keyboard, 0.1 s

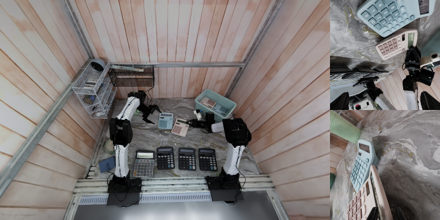R 195 849 560, -81 40 42, 56 72 40, 18. L -59 723 519, 68 73 -9, 53 -40 75, 86. Camera 893, 0 78 63, 100 0 0

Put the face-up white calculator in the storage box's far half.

R> a2 r9 s1 x17
